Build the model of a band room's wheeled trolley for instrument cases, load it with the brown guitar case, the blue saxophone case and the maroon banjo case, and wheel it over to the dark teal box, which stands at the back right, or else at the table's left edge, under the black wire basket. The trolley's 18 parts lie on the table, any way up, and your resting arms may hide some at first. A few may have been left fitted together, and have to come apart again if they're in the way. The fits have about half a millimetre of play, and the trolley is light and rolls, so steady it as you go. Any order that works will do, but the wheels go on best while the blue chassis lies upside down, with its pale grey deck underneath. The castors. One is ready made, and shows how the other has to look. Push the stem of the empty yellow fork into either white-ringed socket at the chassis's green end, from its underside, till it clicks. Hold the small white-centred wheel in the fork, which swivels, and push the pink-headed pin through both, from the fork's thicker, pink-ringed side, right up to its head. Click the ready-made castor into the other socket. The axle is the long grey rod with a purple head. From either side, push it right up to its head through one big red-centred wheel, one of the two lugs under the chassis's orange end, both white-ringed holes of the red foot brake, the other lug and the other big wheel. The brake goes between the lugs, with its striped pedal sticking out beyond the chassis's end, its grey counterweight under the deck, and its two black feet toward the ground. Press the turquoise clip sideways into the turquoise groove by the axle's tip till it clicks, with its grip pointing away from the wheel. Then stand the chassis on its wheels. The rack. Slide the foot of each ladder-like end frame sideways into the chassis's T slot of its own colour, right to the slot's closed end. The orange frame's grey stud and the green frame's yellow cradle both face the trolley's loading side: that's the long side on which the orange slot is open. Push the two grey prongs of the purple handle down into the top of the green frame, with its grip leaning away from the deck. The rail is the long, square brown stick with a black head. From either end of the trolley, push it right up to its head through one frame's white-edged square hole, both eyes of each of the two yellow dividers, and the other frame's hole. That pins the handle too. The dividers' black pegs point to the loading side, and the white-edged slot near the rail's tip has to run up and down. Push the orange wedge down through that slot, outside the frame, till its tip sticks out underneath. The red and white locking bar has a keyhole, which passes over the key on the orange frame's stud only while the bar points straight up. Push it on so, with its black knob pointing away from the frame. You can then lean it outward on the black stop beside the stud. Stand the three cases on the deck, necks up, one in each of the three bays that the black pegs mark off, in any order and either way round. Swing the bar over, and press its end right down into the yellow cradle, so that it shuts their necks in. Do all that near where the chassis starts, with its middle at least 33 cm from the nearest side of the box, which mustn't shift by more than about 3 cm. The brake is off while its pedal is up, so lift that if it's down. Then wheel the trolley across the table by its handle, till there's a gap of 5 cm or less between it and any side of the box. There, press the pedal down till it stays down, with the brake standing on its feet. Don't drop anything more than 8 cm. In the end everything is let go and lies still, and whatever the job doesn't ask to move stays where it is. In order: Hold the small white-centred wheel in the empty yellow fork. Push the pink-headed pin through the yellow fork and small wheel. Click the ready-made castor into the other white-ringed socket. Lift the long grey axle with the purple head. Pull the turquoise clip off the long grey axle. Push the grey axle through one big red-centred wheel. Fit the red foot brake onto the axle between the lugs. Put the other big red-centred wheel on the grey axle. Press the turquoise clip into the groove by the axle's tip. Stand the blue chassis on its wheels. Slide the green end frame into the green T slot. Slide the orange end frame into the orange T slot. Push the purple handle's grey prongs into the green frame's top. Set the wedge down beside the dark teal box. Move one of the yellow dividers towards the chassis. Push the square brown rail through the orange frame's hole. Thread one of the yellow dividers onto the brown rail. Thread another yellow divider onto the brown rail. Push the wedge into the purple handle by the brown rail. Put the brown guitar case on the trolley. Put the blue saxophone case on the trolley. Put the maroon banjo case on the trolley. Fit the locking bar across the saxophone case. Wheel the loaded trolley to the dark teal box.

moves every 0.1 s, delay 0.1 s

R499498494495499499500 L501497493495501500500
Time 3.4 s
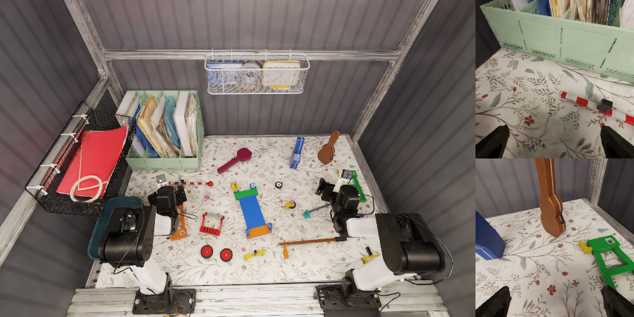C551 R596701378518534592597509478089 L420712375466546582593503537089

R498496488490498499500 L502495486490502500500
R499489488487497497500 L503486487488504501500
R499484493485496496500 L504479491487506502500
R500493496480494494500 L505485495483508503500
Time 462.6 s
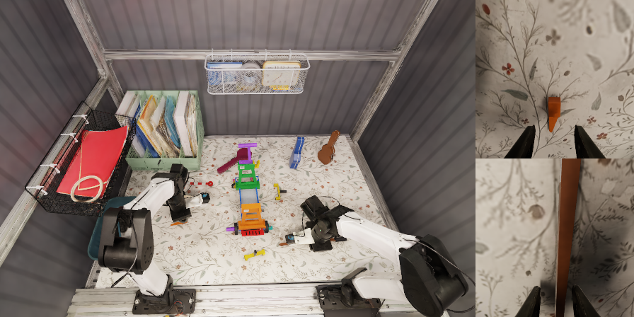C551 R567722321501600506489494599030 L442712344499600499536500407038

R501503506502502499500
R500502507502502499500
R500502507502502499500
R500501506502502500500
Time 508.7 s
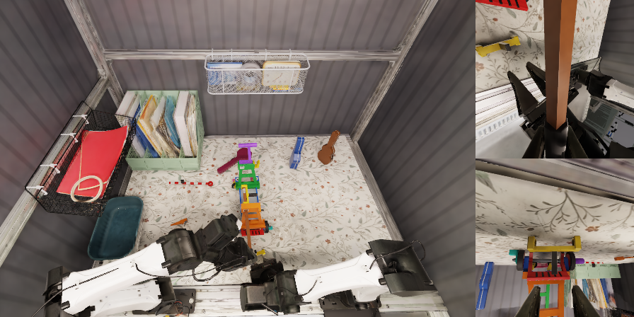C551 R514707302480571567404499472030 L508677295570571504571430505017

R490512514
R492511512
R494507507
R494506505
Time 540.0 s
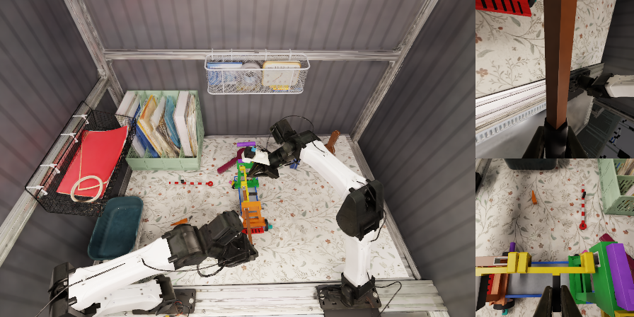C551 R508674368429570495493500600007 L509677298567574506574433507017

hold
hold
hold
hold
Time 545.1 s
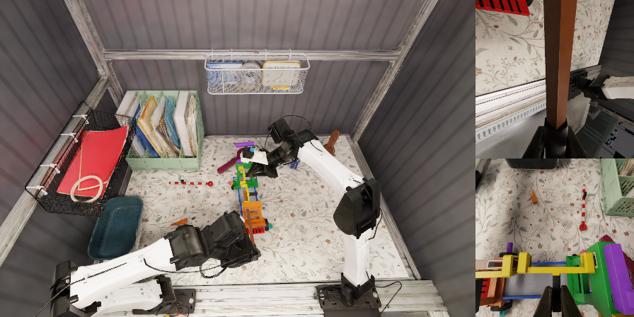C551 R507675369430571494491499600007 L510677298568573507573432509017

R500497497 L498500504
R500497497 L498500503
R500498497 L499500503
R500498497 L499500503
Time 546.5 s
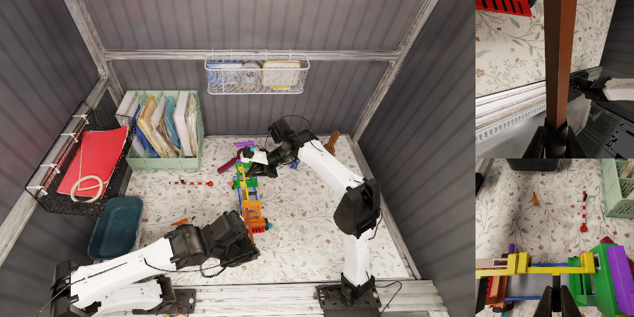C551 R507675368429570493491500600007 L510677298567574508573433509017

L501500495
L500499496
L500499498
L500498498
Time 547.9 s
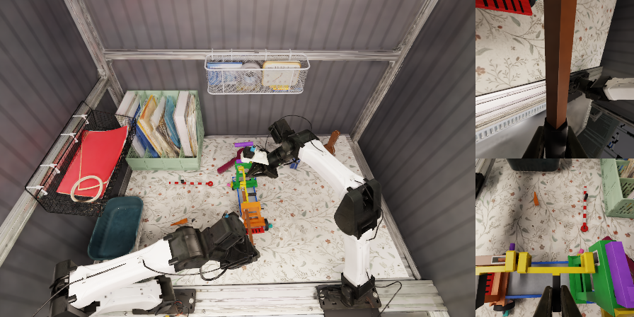C551 R507674368429570493491500600007 L510677297567574509573433509017

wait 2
R500501500500498500494 L501500501
R500500498499498499494 L501500501
R498500499500497500494
R496499501500497500494
R497500501
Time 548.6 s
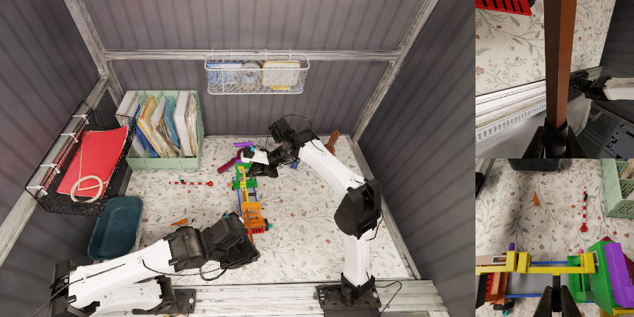C551 R507674368429570493490499599007 L510677297567574509573432509017

R497503501
R496504500 L500502502
R496504501 L500501503
R496504501 L499501505501501500490
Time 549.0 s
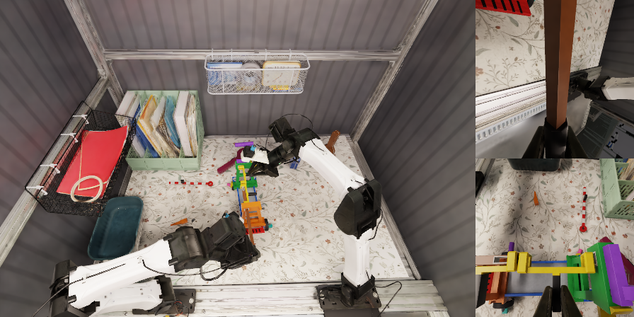C551 R507673368429571493489499599007 L510677298567573509573432509017

R496504500 L499501506
R497503499 L500501506
R498502498 L500501507
R499501498 L500501507
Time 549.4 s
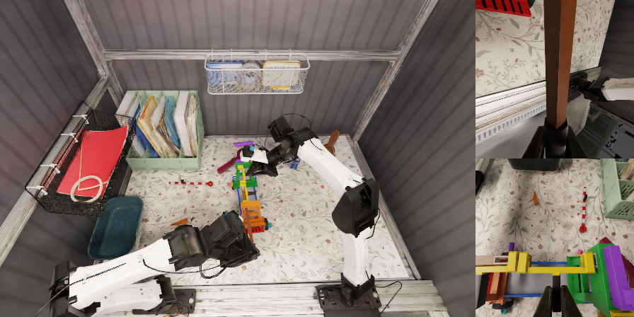C551 R507674369429570493489499599007 L510677299568573509573432510017

R499501498 L500500508
R499500497 L500500509
R500500497 L500501510
R499500496 L500501511
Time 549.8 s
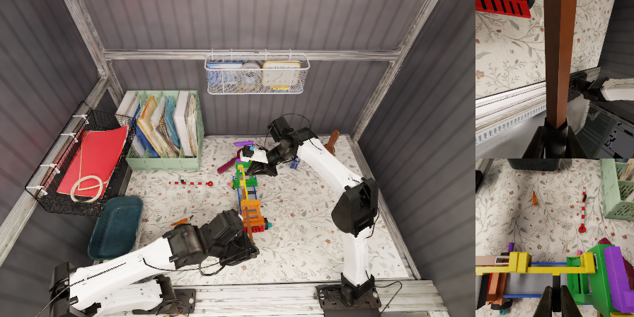C551 R507674369429570493489498599007 L509677300568573508572432509017

R499500496 L500500511501499501490
R500500497 L501499508
L501499505
L501498504
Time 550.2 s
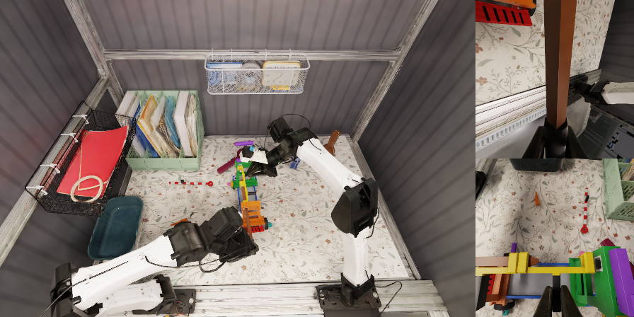C551 R506674368429570492488500599007 L509677302567573510573432509017

L501498503
L502498503
L502498503
L501498502
L501498501
hold
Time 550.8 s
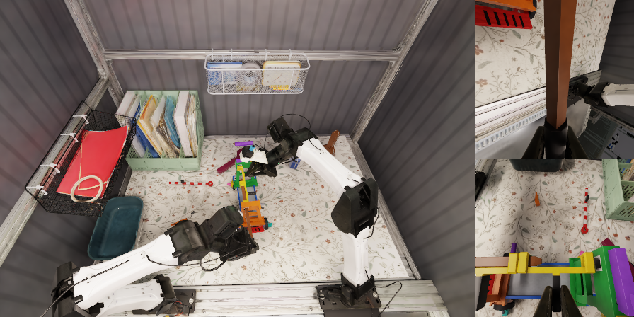C551 R506674368429570492488500599007 L509677303567574510573432509017

hold
hold
hold
hold
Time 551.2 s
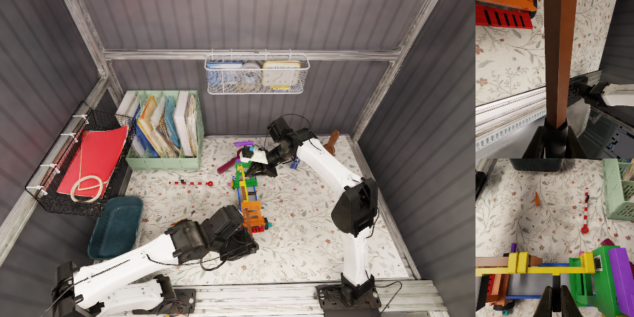C551 R506674368429570491488500599007 L509677303567574509573432510017

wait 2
L500499500501502499490
L499499499500504499490
L498499505501504499490
L497499509501504499490
L497499513501504500490
L497499515501504500490
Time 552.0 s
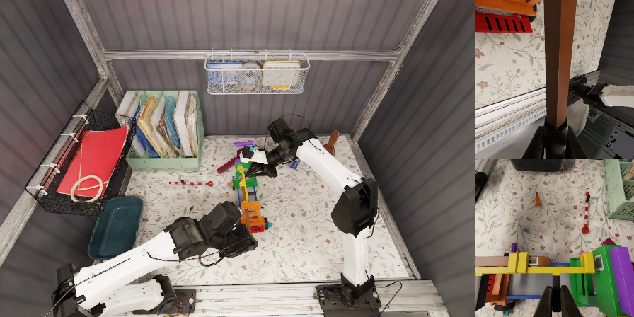C551 R506675368429570491488500599007 L508677306568573509572432509017

L498500515501503500490
L498500513
L498499509
L499499507501502500490
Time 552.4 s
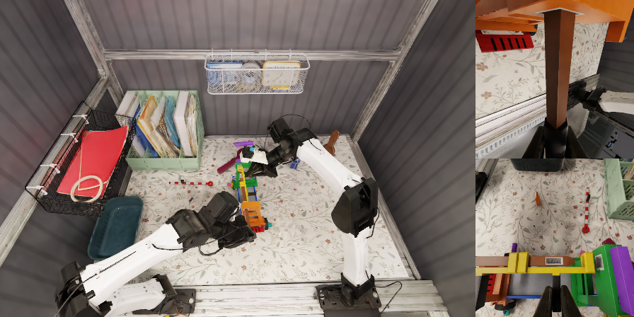C551 R506674368429570491488501599007 L508677312568573509573432509017

L499499505
R500499502 L499499502
R500499502 L499499502
R500499502 L499499502
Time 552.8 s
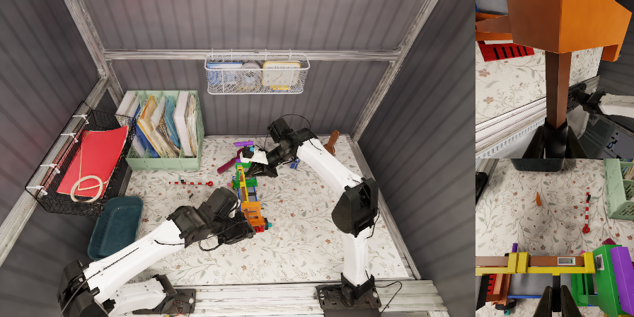C551 R506674368429570491488501599007 L507677314568573509573432508017

R499500502 L499499504499501500490
R500499502 L499499505
L499500504
L499500501
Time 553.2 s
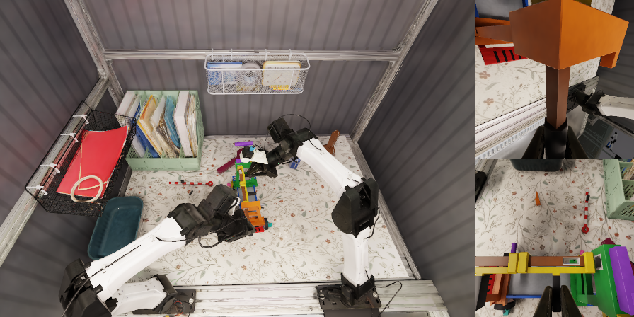C551 R506674368429570491488500599007 L507677316568573509572432509017

hold
hold
L500500498
L500500498
L500500498
L500500498
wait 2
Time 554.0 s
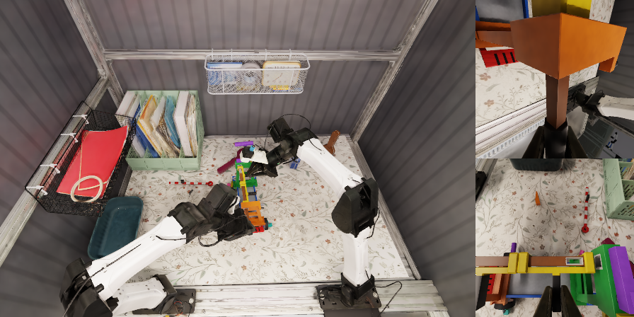C551 R507674368429570491488500599007 L507677317568573509573432509017

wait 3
L500500499
L500500500
L500499502
L500499504499500501490
L500499506
L500498508
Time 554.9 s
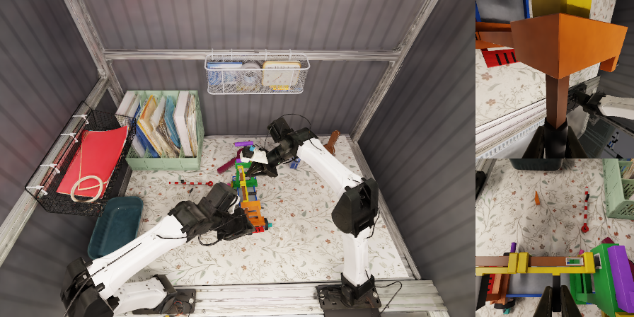C551 R507674368430571492489500599007 L507677317567574508574433508017

L500499509
R498500499 L500499510
R497500498 L500499511
R497500497 L500499511501497498490
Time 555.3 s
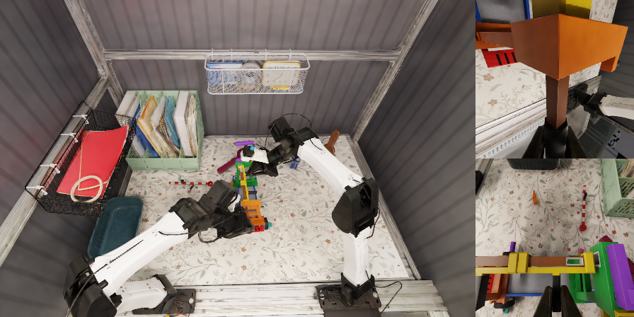C551 R507674370430571493490500600007 L507677318566575506574433507017

R497500495 L500499510500497498490
R497500495500497501494 L501499509500496498490
R497500495500497501494 L501499509500496498490
R497500495500497501494 L501499509500496499490
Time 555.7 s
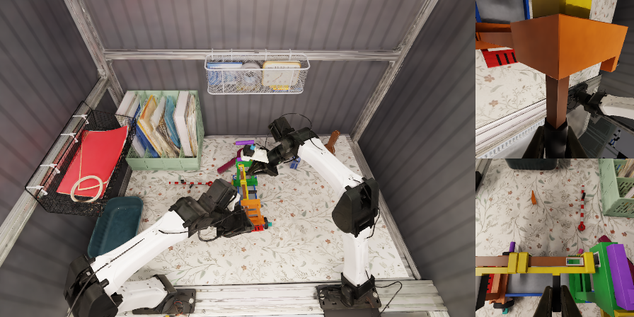C551 R507674370429571494491499600007 L506677318567574506574433507017

R497500495500497501494 L501499509500496498490
R497501495 L501499509500496499490
R497501495 L501499508501497499490
R497501494 L501500508501497499490
R498501494 L501499508501497499490
R498501495 L501499508501497499490
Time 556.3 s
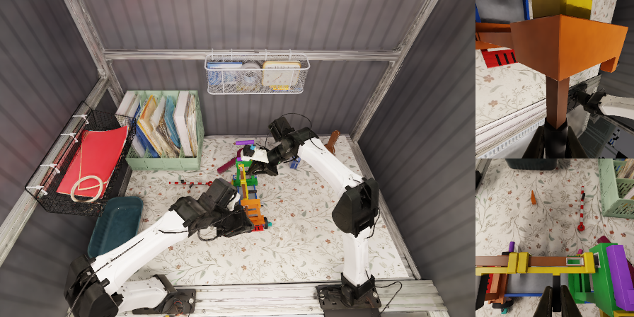C551 R507674370429571494490498599007 L507677319567574506574433507017

R498501495 L501499507501497499490
R498501494 L501499507501497499490
R498501494 L501499507501497499490
R498501494 L501499507501497499490
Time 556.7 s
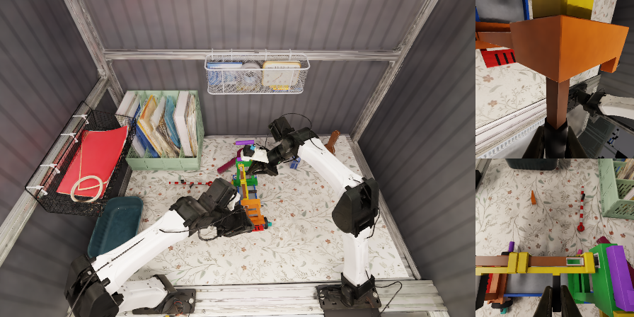C551 R507674370429570494489498599007 L507677319567574505573433508017

R498501494 L500499507501496499490
R498501494 L501499507501496499490
R498501494 L500499507501496500490
R498501494 L501499504501497500490
R498501494 L501499501501497500490
R498501494 L501499500502496500490
R498501494 L501499497501496500490
R499501495 L501499494502497499490
R499500496 L501499494502497499490
R500500498 L500499495502498499490
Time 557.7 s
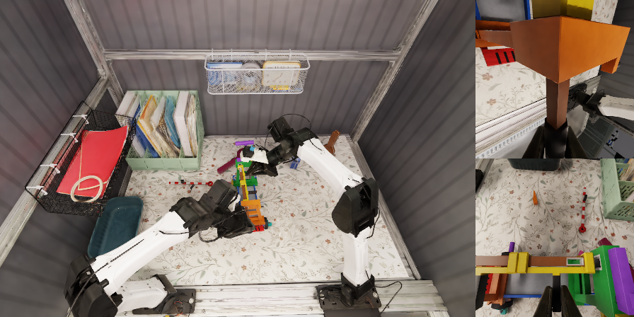C551 R506674369429570492487498599007 L507677317567574506574433510017

L501499498
R502500501
R502500501 L500500499503499499490
R502500502 L500500499503499499490
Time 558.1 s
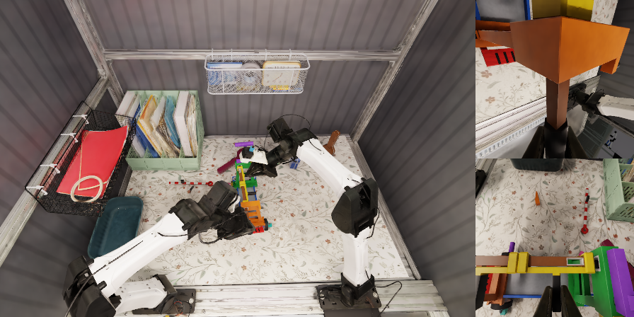C551 R506674368429570491486499599007 L507676317567574506573433511017

R502499502
R503499504499503499494
R504500505499503499494
R504500505499503499494
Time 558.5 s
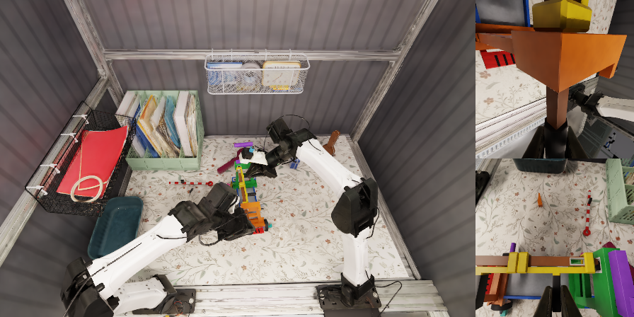C551 R506674367429569490485499599007 L507677317567573508573432511017

R503500505499503499494
R503500505500503498494
R503500505500503498494
R503501505500503498494
R503502505500503498494
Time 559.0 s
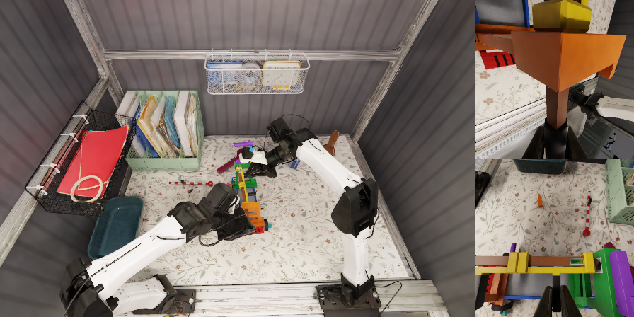C551 R506673367428569490485499599007 L507676317568573509572432510017

R503503505500503498494
R503503505
R503503505
R504504502499502497494 L500501498499501501490
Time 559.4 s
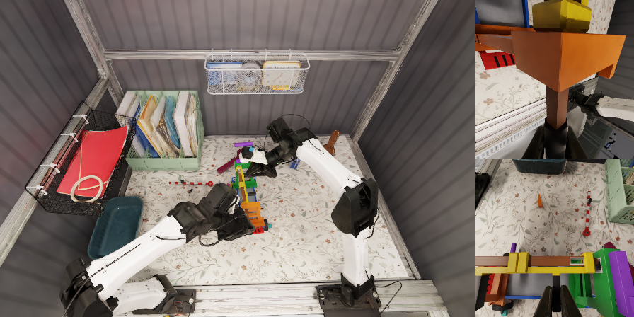C551 R506673367428569490486499599007 L507676317568573509573432510017

R504505500497502496494 L499501496499502501490
R502504500497502496494 L499500495498502500490
R500505500497501497494 L498500493497503501490
R499507500497501498494 L498501491496503501490
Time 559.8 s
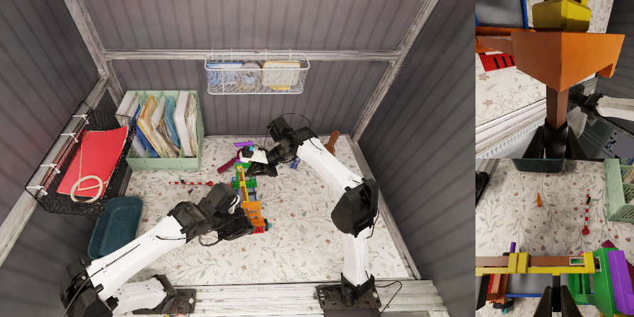C551 R506672367429570491486499599007 L507676317568573509572431509017

R499508500497501498494 L497500490495503501490
R499508500497501498494 L497500491495503501490
R499508500497501498494 L497500490495503501490
R499507500 L497500491495503501490
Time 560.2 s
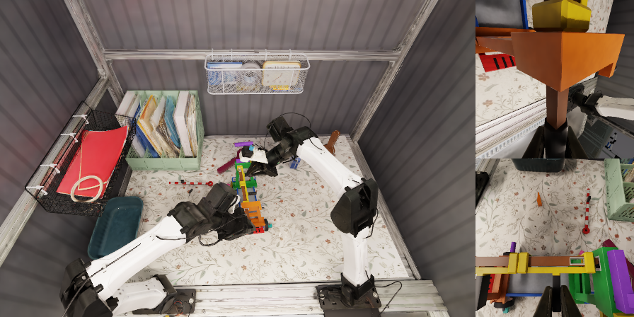C551 R506673367430571491487500599007 L507676317568573509572431509017

R499507500 L497500491496503501490
R500507500 L497500491496503501490
R500505501 L498500491496503501490
R501503501 L499499492497503500490
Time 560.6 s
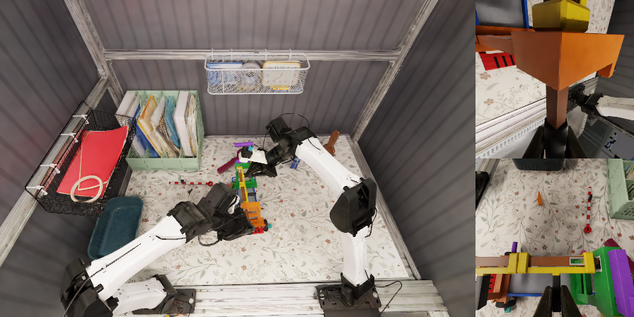C551 R506674367430571489487502599007 L507676317568573508573432510017

R501502501 L499499492497503500490
R501500502 L500499494498502500490
L500499495
L500499496
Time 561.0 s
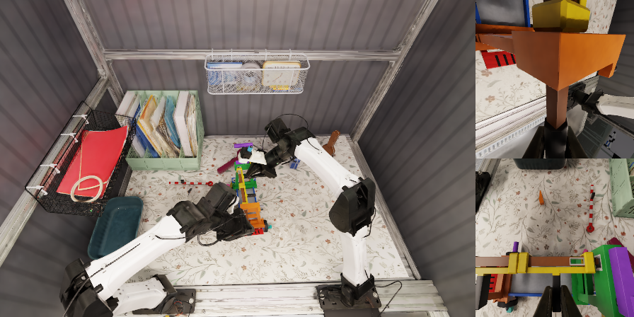C551 R506674366431571488487504599007 L506676316567574507573432511017

R499500502 L500500497
R499499502 L500500498
R499499502 L500500498
R499499502
R499499502
R500499502
R500499502
R500499502
R499499501503500502494 L501500498
R500499500504501502494 L501500498
R500499499504501502494 L501500496
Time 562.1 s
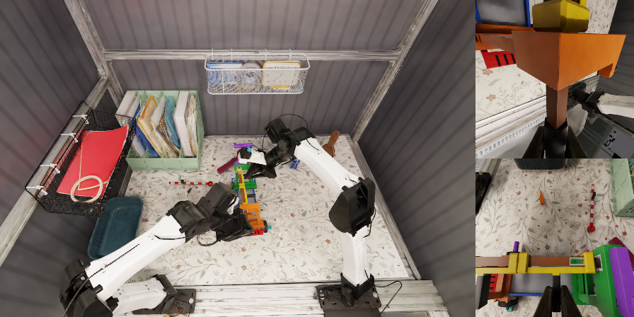C551 R505675366430571488487505599007 L506676315567574506574433511017

R501497500504501501494 L502500495
R501497501504501500494 L503500494
R501497502504501500494 L503501493501500498490
R501497503504501500494 L503501494
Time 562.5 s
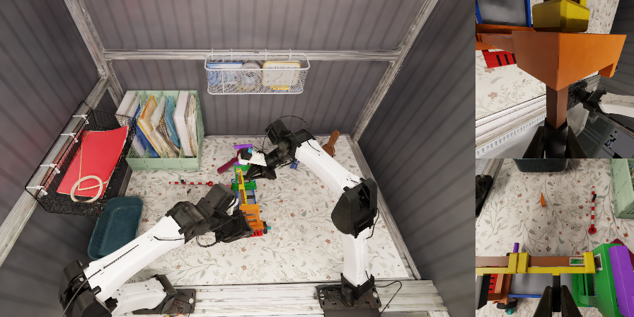C551 R505675365430570488488505599007 L506676314566575506574433511017

R501498504504501500494 L503501495
R502498506504501499494 L504501497
R502498506504501499494 L504501498
R502498506503501500494 L504501498
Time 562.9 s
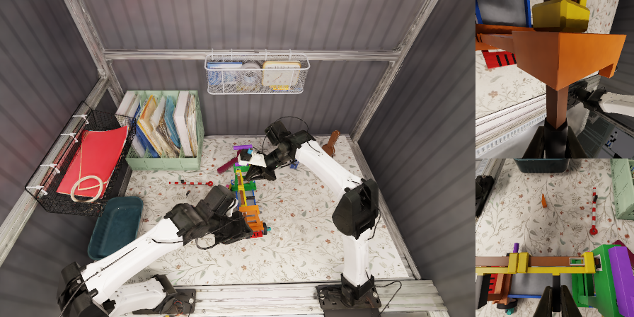C551 R505675364429570488487505599007 L505676314566574507574433511016

R502498506503501500494 L504501498
R502498505503501500494 L504500498
R501499505 L503500498
R501499503 L503500498
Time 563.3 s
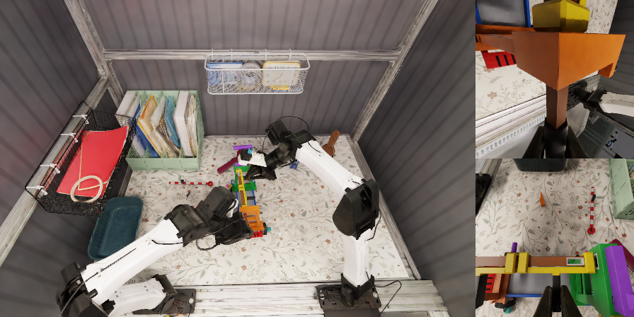C551 R505674365430571490488503599007 L506677313567574507573433509017

hold
hold
hold
hold
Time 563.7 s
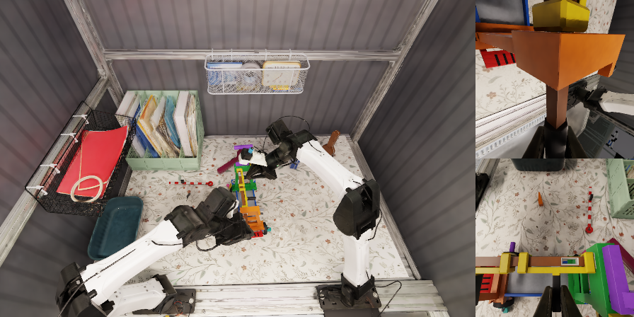C551 R506674366430570491489502599007 L506676313567574507573432509017

hold
hold
hold
R499499499 L500500498
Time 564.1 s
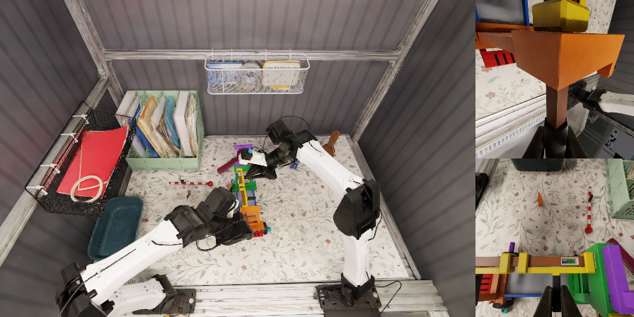C551 R506674366430570491489502599007 L506676313567573507573432509017

R498499499 L499501496498500501490
R499499496 L499500495
R500500494 L499499493497501501490
R500500494 L499500494497501501490
R499500495 L498500495
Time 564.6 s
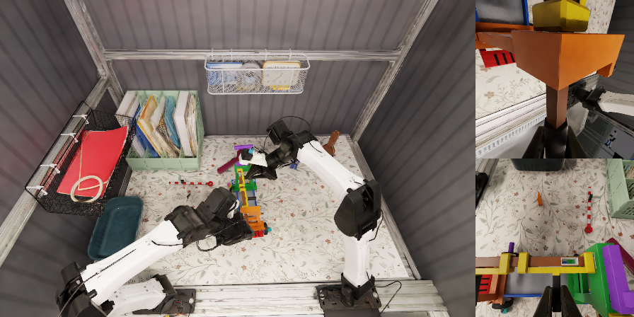C551 R506674365430571492489501599007 L507676313568573507573432509017

R498500496 L498500496
R498500496 L498500496
R498500496 L498499496
R498500497 L498499496
R499500497 L498499496
L498500496
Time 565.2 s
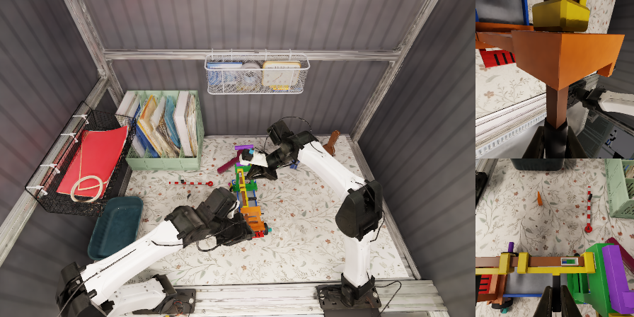C551 R506674365430571492489501599007 L507676312568573507573432509017

L498500496
L498500497
L498501497
L499501497
